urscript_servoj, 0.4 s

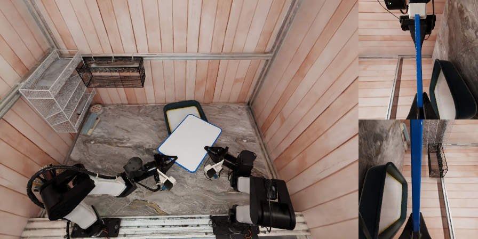R joints -8 80 12 65 -62 -90, 294 -197 164, 59 81 -2, 4 -1 100, 6. L joints -49 93 26 65 17 89, 242 -43 168, 42 -91 -4, -4 2 -100, 7. Camera -114 -60 881, 64 -1 -77, -2 -100 0
servoj([-0.1443, 1.3957, 0.2172, 1.1358, -1.0906, -1.5718]) # right
rq_move(239) # right
servoj([-0.8495, 1.6219, 0.4569, 1.1416, 0.2930, 1.5560]) # left
rq_move(237) # left

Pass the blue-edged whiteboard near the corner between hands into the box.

servoj([-0.1460, 1.3927, 0.2156, 1.1351, -1.0882, -1.5682]) # right
rq_move(179) # right
servoj([-0.8492, 1.6255, 0.4626, 1.1425, 0.2932, 1.5559]) # left
rq_move(255) # left
